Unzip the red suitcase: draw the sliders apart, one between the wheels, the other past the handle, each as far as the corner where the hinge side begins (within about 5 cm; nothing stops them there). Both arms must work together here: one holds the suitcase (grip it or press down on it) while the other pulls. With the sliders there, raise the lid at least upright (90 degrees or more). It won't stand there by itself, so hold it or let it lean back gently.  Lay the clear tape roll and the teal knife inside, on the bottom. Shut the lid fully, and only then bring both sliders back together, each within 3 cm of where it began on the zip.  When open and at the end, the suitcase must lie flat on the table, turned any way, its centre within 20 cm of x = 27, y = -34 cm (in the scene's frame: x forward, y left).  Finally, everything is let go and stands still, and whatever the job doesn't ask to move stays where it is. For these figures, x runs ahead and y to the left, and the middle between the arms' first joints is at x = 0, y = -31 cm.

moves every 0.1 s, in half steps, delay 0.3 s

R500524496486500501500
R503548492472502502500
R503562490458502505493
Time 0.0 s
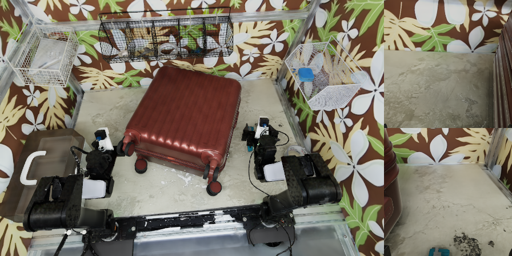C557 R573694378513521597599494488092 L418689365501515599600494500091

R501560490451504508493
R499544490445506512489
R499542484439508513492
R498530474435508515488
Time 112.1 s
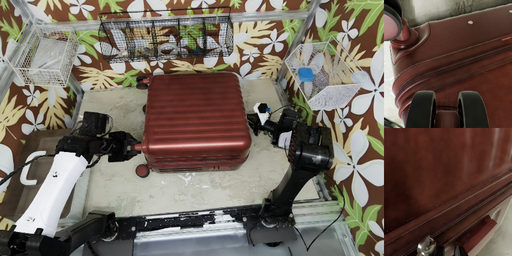C557 R558695385422520560561501579008 L448673339546581537497460592046

R491518387484488497500
R490514395484488497500
R492512403486490495500
R491510407486490495500
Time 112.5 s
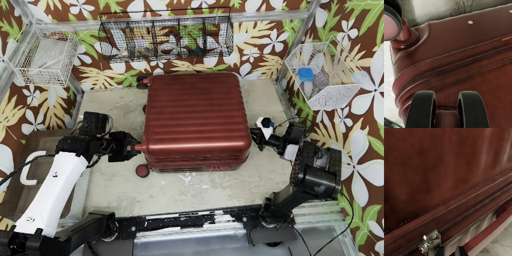C557 R559695367421524556558501582008 L448673339546581537497460592046

R489508409488492495500
R491504411489492493500
R493502413491492491500
R491498415493490489500
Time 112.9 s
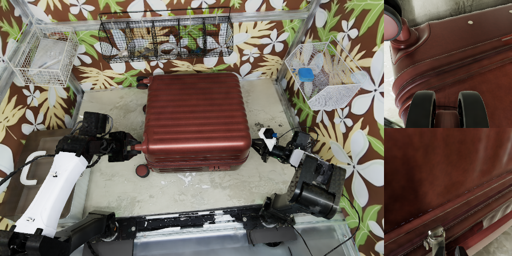C557 R559695354420527553555501583008 L448673339546581537497460592046

R490498419493490487500
R488496421493490487500
R482498426495490486500
R476498428495490486500
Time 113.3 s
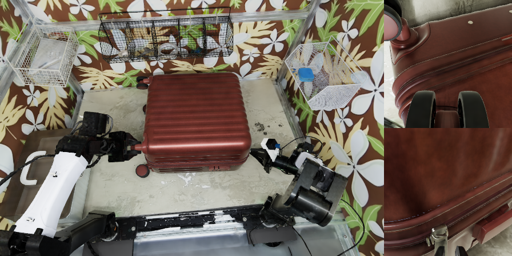C557 R559695344420528552555501584008 L448673339546581537497460592046

R469502437495490486500
R464504445495488488500
R463504461495488486500
R460506471495490486500
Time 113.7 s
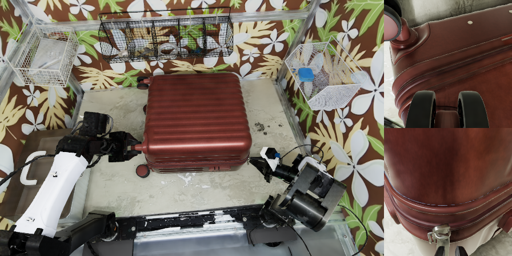C557 R556695334420531552554500584008 L448673339546581537497460592046

R459506483495490482500
R464506497497494482500
R473504512500498478500
R478504520500504474500
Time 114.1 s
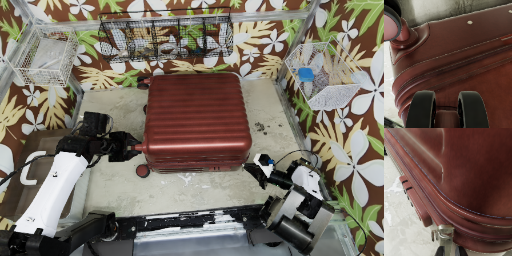C557 R549695328419534548551499586008 L448673339546581537498460592046

R473502510510496471500
R464500499520490471500
R480498504522492478500
R497496514520498479500 L498500500496494498490
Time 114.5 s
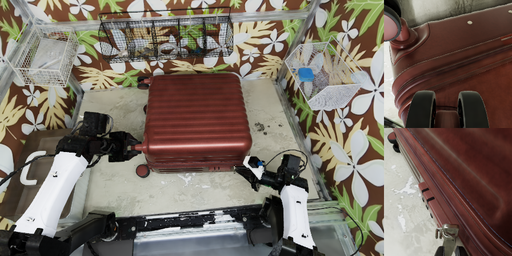C557 R541695326418539543545497589008 L448673339547581537499459591046

R510496523518504481500 L496500500494492498490
R512496523520504481500 L496500500496492498490
R512496523520504481500 L496500500496492498490
R514496523520504481500 L496500500494492498490
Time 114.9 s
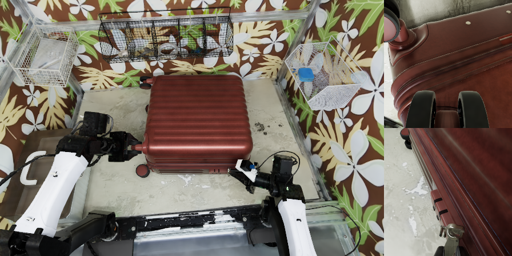C557 R537695323417540539540495591009 L448673339547580536501458591046

R514496523519506483500 L496500500494492498490
R514496523519506483500 L496500500494492498490
R512494521517504485500 L496500500496492498490
R512494521517504485500 L496500500496492498490
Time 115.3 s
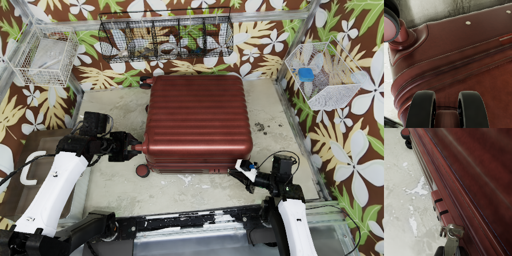C557 R537695323417540539540495591009 L448673339547580536501458591046

R512494521517504487500 L496500500496492498490
R512496521515504487506 L496500500496492498490
R511496519515504489500 L498500500496492498490
R509496517513504491500 L498500500496494498490
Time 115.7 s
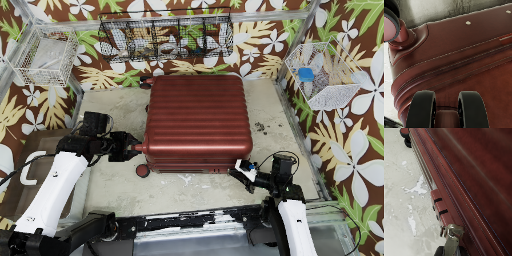C557 R537695323417541539540493591009 L448673339547580536501458591046

R507496515508504495500 L498500500496494500490
R505496512506504496500
R503496510506502498500
R504496506504502498506
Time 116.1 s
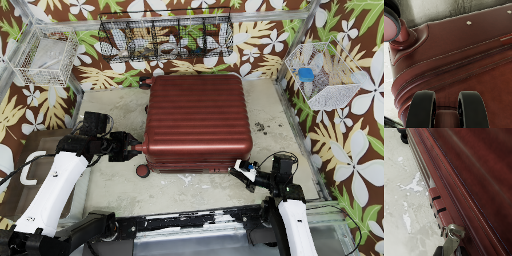C557 R537695324419542541540488591010 L448673339547581536500459591046

R502496504
R500496502
hold
R498496500
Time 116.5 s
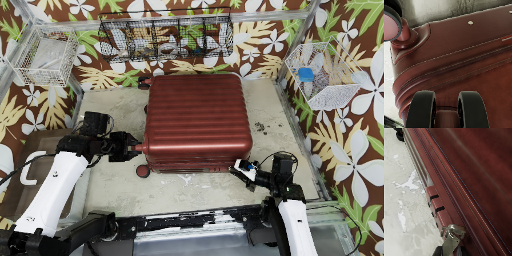C557 R538695326421543543541485590011 L448673338547581536498461592046

R498496498
R498496498
R498498498
R498498520494520502500
R501498542490544497500
R493496544492550497500
R487494539498550504500
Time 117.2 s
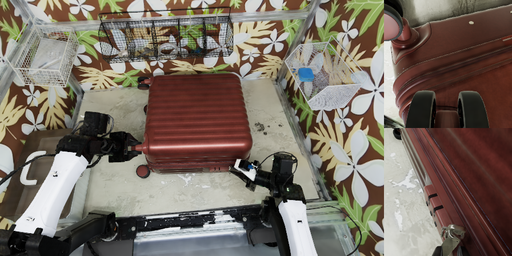C557 R538695326422544544542485590011 L448673338547581535498461592046

R483486537503548510500
R483480537507550513500
R481472539509550519500
R479464538510552525500
